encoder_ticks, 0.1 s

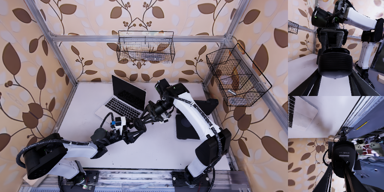R joints 28 94 97 -83 -52 110, 210 -44 282, -28 75 -60, -96 -27 11, 22. L joints -52 83 21 77 19 -15, 188 -28 257, 29 -92 25, -95 -26 16, 57. Camera -130 -58 888, 63 2 -77, 1 -100 -1
2367,3118,3151,1100,1460,3303,22,1456,2991,2285,2922,2267,1880,57

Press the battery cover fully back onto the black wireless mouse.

2366,3144,3185,1053,1451,3287,22,1454,2995,2286,2937,2266,1879,16
